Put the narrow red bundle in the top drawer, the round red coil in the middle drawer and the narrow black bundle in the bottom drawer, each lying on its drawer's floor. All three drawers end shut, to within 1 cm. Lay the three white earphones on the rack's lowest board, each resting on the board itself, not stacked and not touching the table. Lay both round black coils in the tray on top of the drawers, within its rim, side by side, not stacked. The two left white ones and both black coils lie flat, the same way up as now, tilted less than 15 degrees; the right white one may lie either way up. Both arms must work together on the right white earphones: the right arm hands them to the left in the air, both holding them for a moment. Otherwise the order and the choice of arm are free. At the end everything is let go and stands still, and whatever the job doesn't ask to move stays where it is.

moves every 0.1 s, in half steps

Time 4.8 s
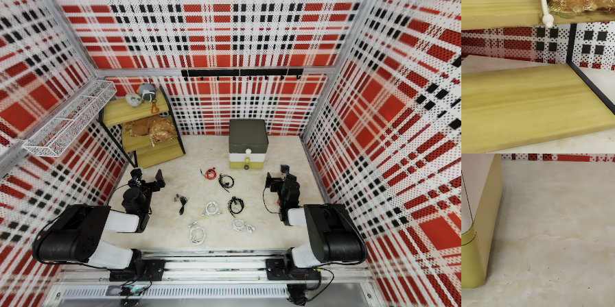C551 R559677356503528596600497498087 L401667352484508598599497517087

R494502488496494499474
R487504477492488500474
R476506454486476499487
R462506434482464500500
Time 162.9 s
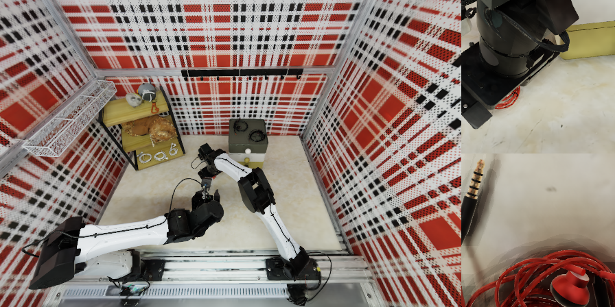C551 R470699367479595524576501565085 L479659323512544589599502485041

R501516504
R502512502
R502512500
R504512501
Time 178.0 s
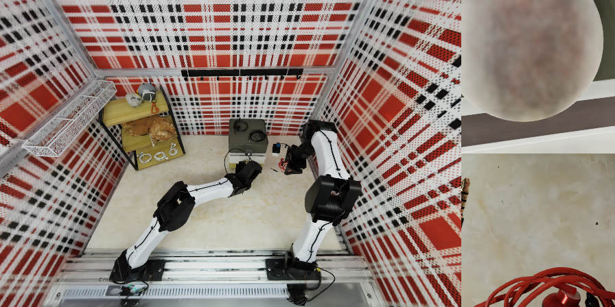C551 R563657350470595507526501597067 L521676372514542590599501484029

L493504414494498501490
L492504406494498501490
L494504406494498501490
L495502405494498501490
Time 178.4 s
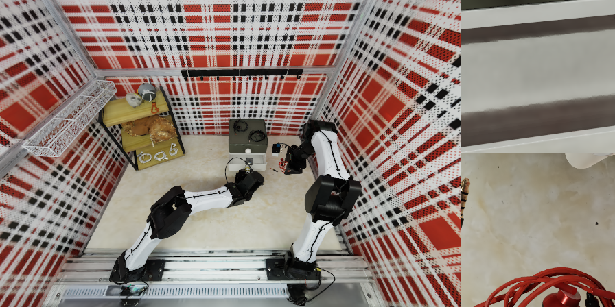C551 R563657350470595507526501597067 L520676359514542590599501484029

L495502405494498501490
R493500503501506504490 L495502403494498501490
R485502505502512509490 L494502400496498501490
R456502515507520516490 L495502415496498501490
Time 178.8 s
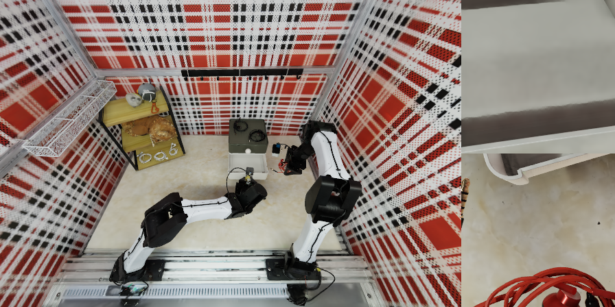C551 R563658350470595507529502596067 L520676346514541590599501484029

R429500525509526523490 L494502427496498501490
R432496528510522521490 L494500452493498503490
R420496535509512516490 L495500468493498503490
R417498539506506510490 L495500478493500503490
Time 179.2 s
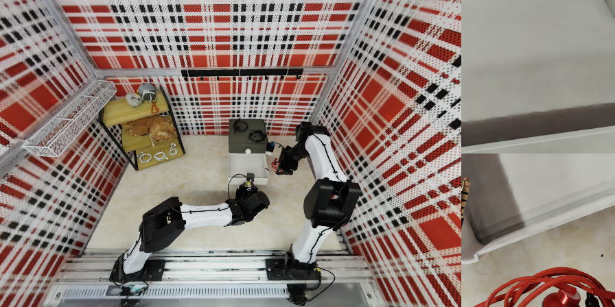C551 R553658352465593512536501593067 L520676341513541590599501485029

R407502539503502507490 L494500482493500503490
R428504529 L493500484493500503490
R433508534498498500490 L493500484493500503490
R432512540497494495490 L493502486
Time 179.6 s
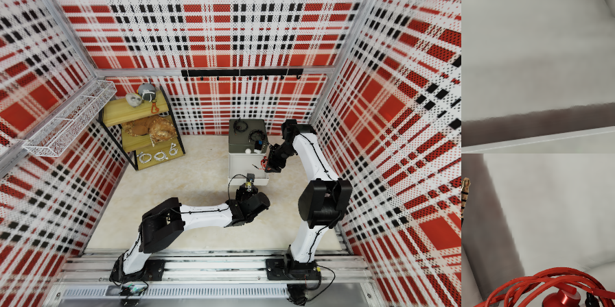C551 R541657355464592513533500594067 L520676339513542590599501485029

R432516540495492493490 L494502490
R433522526492490492490 L495502495
R449522519490492490490 L497500497
R472538514492498492490
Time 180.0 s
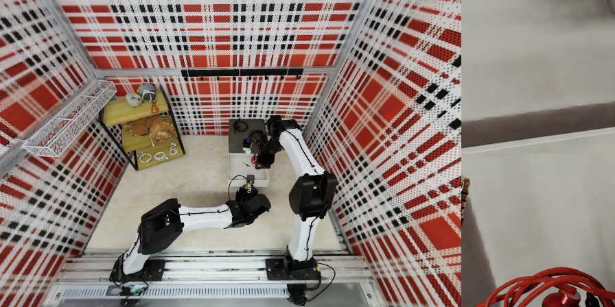C551 R531657359467594510526499596067 L520676338513543589599501485029

R487554511493500494490
R497568505493502496490
R498564510
R496552516
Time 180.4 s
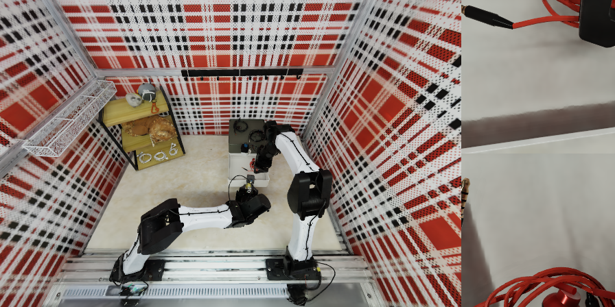C551 R530666357469595506526503596067 L520676337513544589599501485029

R494540517
R494528517
R495522515
R495520513
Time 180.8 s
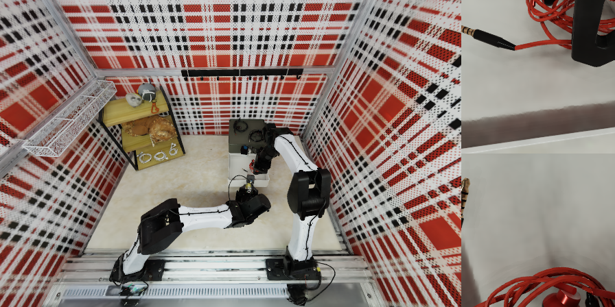C551 R530669358469595507526502596067 L520676337513544589599501485029

R496526509
R496526507
R496524509
R495518511
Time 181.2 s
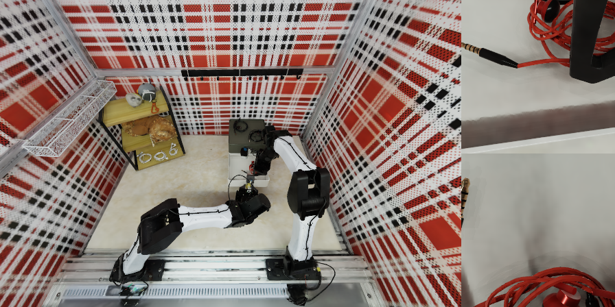C551 R530672358469595506526502596067 L520676338513544589599501485029

R496512509
R496508509
R496508507
R497508505
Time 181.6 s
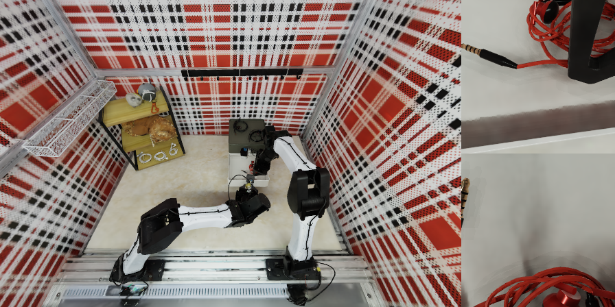C551 R530673359469595507526501596067 L520676338513544589599501485029

R495508505
R497508505
R495506503
R496506501
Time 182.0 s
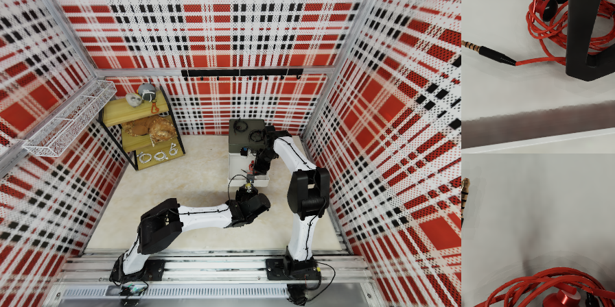C551 R530673359469595508527501596067 L520676338513544589599501485029

R496506501
R498506502
R500506500
R500506500
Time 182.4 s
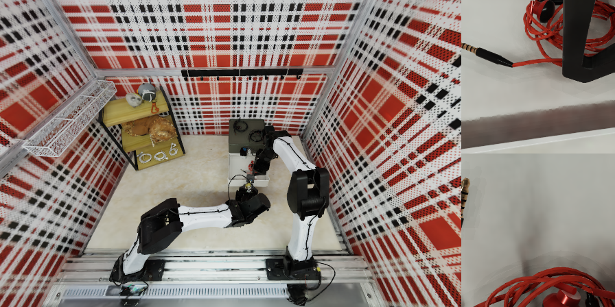C551 R530673359469595508527501596067 L520676338513544589599501485029

R500504502
hold
hold
hold
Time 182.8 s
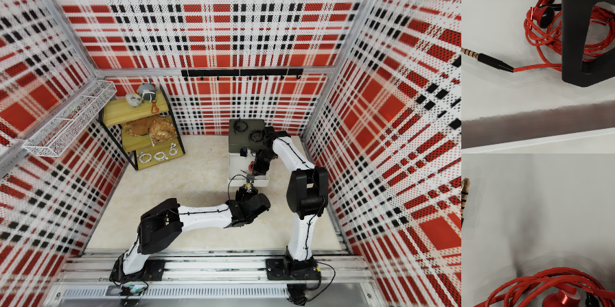C551 R530674359469595507527502596067 L520676338513544589599501485029

R500496502
R500496502
R500496502
hold
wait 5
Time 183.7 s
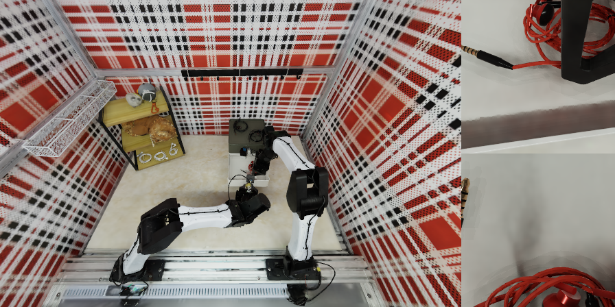C551 R530674360469595507527502596067 L520676338513544589599501485029

R500500498502500500514
R500500498502500500511
R500500498500500500510
hold
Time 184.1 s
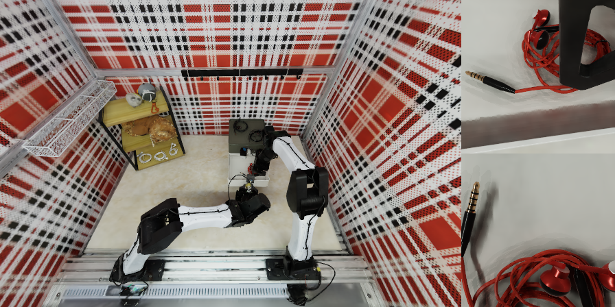C551 R530674360469595508527501596078 L520676338513544589599501485029

R501500496
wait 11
R500478500
R500460500
R504430499503504503500
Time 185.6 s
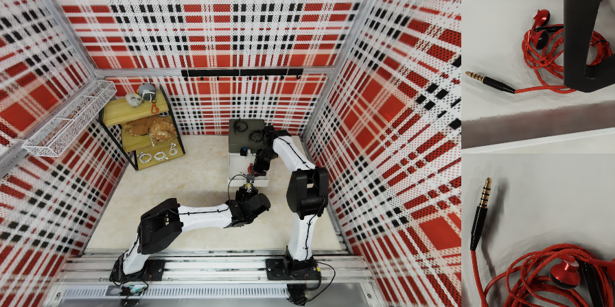C551 R530672359469595506527502596078 L520676338513544589599501485029

R509410498505508505500
R512418492503508505500
R528424476505520513500
R540434458508532520500
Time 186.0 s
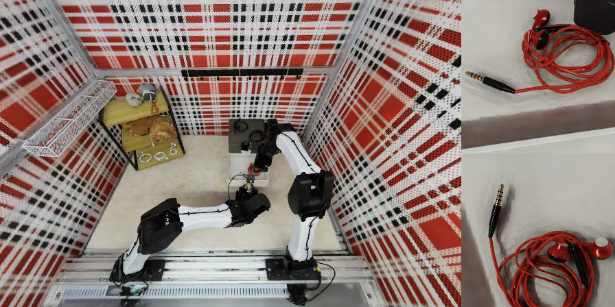C551 R531662357468594509531501595078 L520676338513544589599501485029

R553442448509542525500
R548446451514546528500
R535450461520546529500
R529454463520544529500
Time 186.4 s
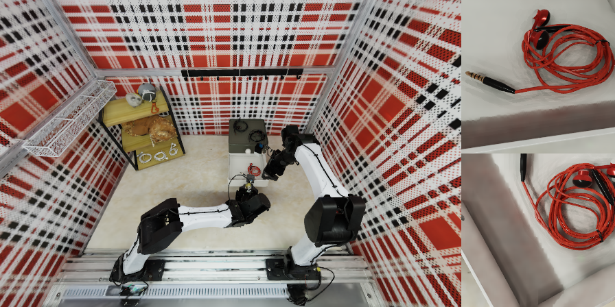C551 R540655344462590521552502586078 L520676338513544589599501485029

R528452467523544528500
R528450467525546526500
R527452463525546526500
R525452461527546525500
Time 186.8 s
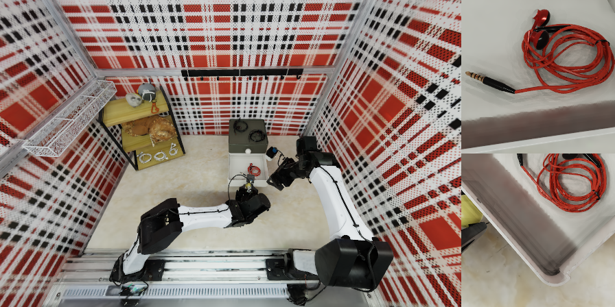C551 R545650334460584538570501572078 L520676338513544589599501485029

R523454462527546525500
R523458460528546523500
R524462458528546521500
R524466458529544519500
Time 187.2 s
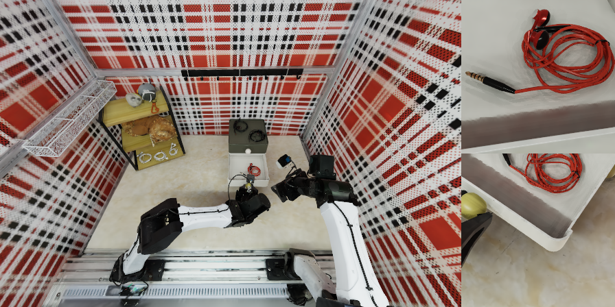C551 R549646323465575556584499554078 L520676338513544589599501485029

R524470456529546517500
R527474455529546517500
R529480451528548512500
R532482450528548510500
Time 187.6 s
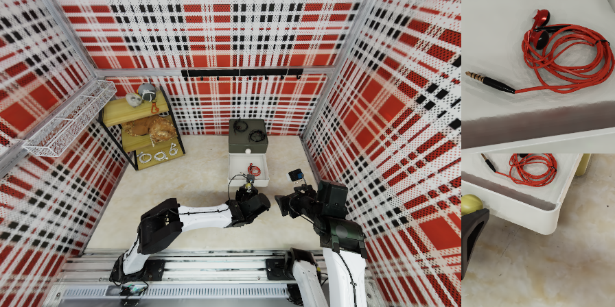C551 R551643311474563573594499535078 L520676338513544589599501484029

R529484453527546508500
R529490455525546508500
R526494467519538506500
R524492477513532505500
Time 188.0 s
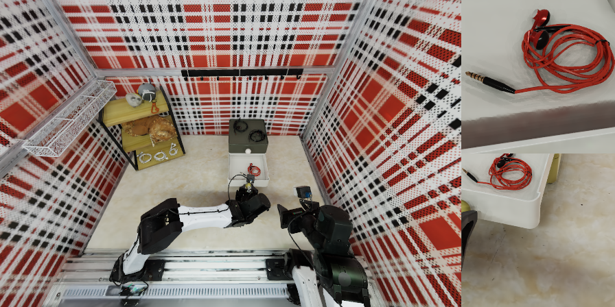C551 R552643302485553583598499519078 L520676338513544589599501484029

R526490495507528504500
R521490505505520503500
R522488511508518502500
R522486511508516502500
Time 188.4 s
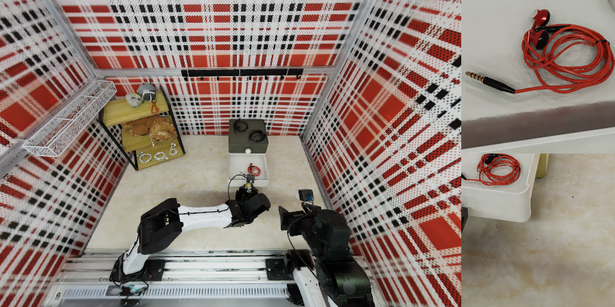C551 R554645300489554584599500514078 L520676338513544589599501484029

R514482511508510502500
R510480510510508500500
R506480510510504500500
R504480509508502500500
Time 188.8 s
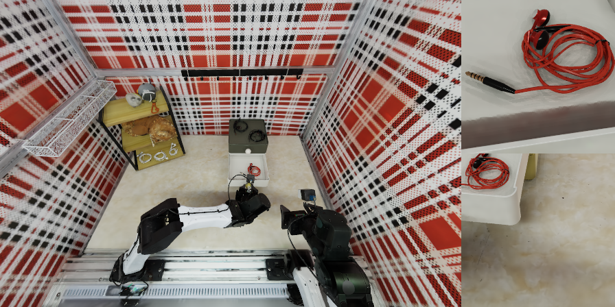C551 R555644301492553585600500509078 L520676338513544589599501484029

R503484507506500499500 L500500518
R499488506 L500500537
R493490503 L502500566
R494494501 L502500591
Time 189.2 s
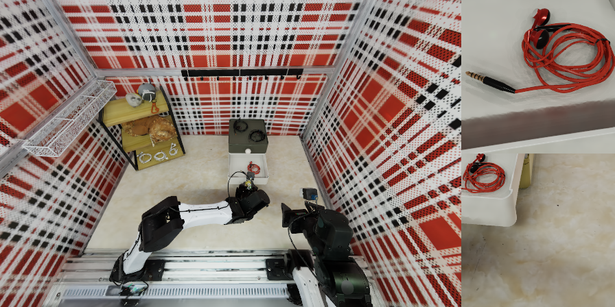C551 R556643302493551586600500508078 L520676343513545588599502484029

R498496500 L502500572
R502496500 L502500572
L503500577
L504500566
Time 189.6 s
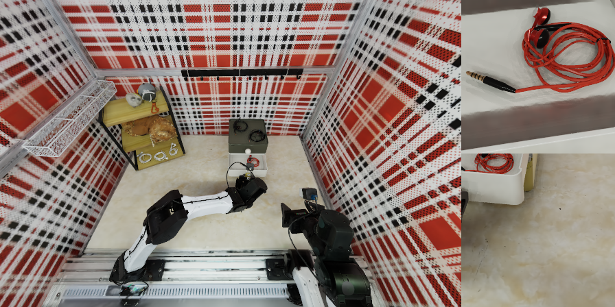C551 R555642302492550586600499509078 L520676354513545588599503484029

L504500573
L502500572
L504500566
L502500562
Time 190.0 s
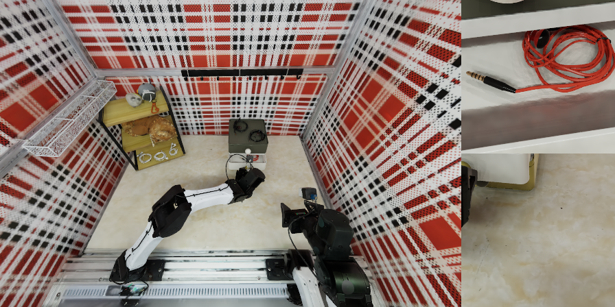C551 R555642302492550586600499510078 L520676363513545588599503484029

L503502552
L503502552
L504502546501500494490
L503502540501500494490
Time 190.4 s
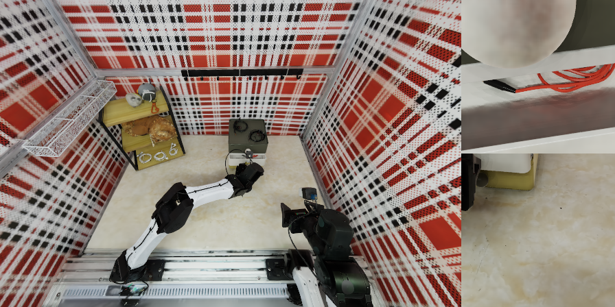C551 R555642302492550586600499510078 L520676370513545588599503484029

L502502527501500494490
L503502525501500494490
L502502527501500494490
L503502531501500494490
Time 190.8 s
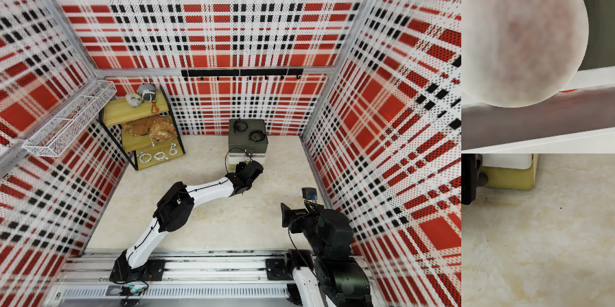C551 R555642302492550586600499510078 L520676372513545588599503484029

L503502531501500494490
L504502530501500494490
L503502523501500494490
L502502517501500494490
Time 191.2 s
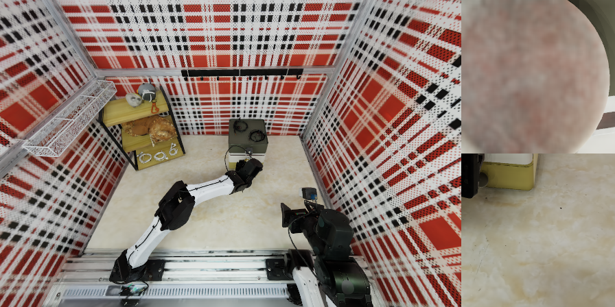C551 R555642302492550586600499510078 L521676375513545588599503484029

L503502513501500494490
L503502513501500494490
L503502513501500494490
L503502513501500494490
L504502511501500494490
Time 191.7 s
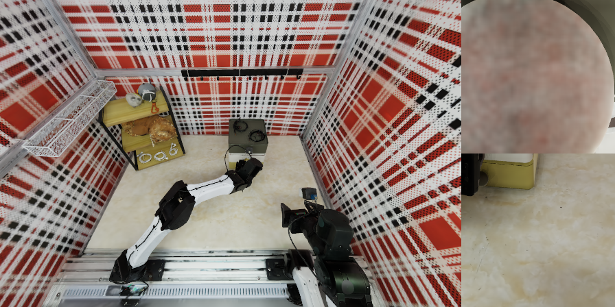C551 R555642302492551586600500510078 L521676375513545588599504484029

L502502509501500494490
L503502507501500494490
L503502505501498494490
L503502503501498494490
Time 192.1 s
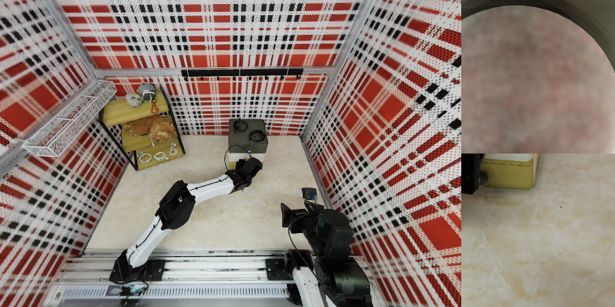C551 R555642302492551586600500510078 L521676376513545589599504484029

L503502503501498494490
L502502500499498494490
L502502500499498494490
L502502498499498494490
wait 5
L502502498499498496536
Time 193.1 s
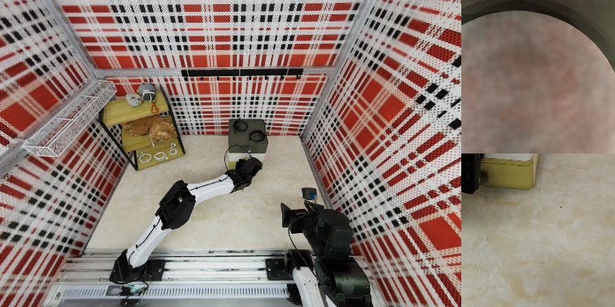C551 R555642302492551586600500510078 L521676376513544589599503484031

L502502498499498496536
L502502498500500498530
L502488498
L504480499
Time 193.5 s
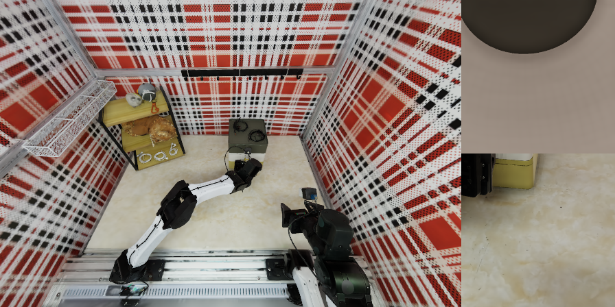C551 R555642302492551586600500510078 L520679377512545588599501486063

L504480499
L504482499
L500482480
L498480463
L495480448
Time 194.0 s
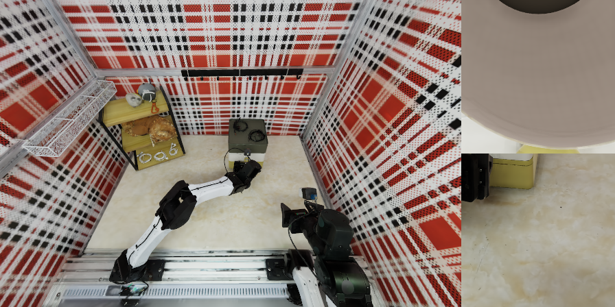C551 R555642302492551586600500510078 L519681375511546588599503486063

L498472446
L503462449503502495500
L507452459506500491500
L505448466507500489500
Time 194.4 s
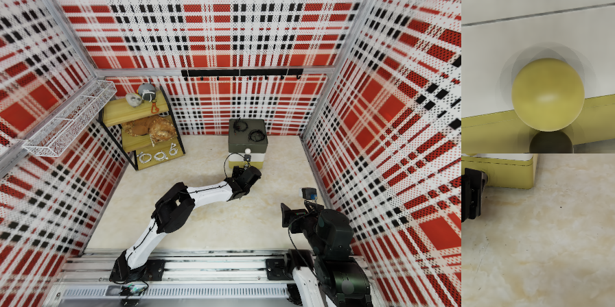C551 R555642302492551586600500510078 L518682368511547588599506484063

L504450474505498489500
L501456476505498489500
L504460474504498491500
L504462472504500491500
